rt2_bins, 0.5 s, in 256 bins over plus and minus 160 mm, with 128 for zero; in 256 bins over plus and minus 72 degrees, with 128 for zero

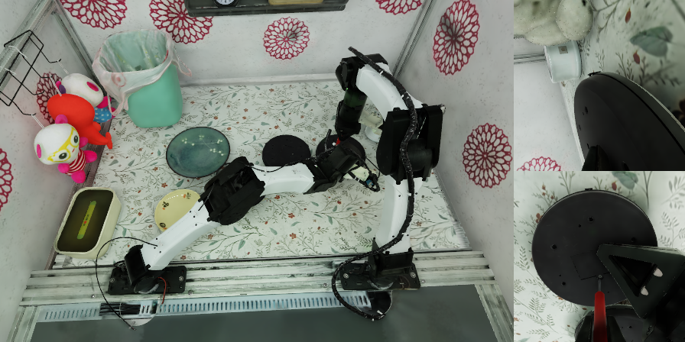R 387 -252 120, -2 0 -100, -97 23 2, 9. L 367 -276 46, 72 -51 -47, -36 30 -88, 0. Camera -198 -1 832, 55 1 -84, -1 -100 -2

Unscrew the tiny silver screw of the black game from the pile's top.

0 127 127 124 128 129 128 255 128 127 129 128 128 128 255
